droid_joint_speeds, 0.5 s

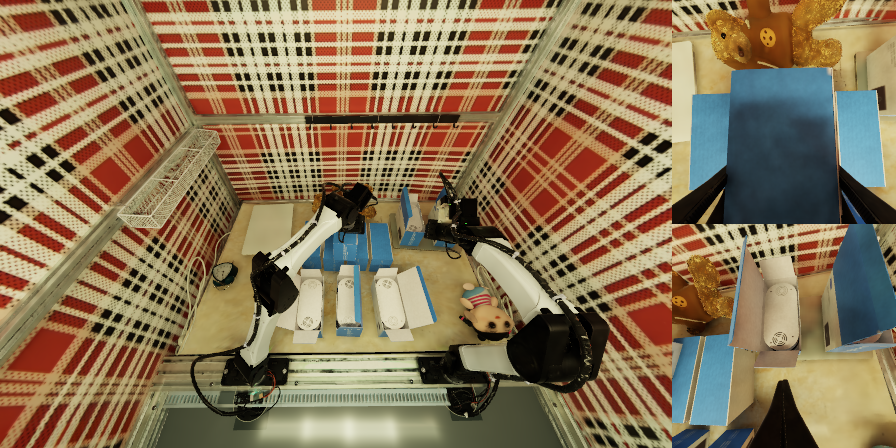R joints 1 83 70 -34 -1 10, 407 -292 207, 68 4 -74, -10 -99 -14, 0. L joints -40 126 130 -70 -16 -32, 426 15 201, 49 -4 -87, -7 -100 1, 81. Camera -50 53 799, 63 0 -77, -1 -100 -1

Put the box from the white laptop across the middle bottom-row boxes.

[0.00, 0.00, 0.00, 0.00, 0.00, 0.00, 1.00, 0.00, 0.00, 0.00, 0.01, -0.01, 0.00, 0.18]
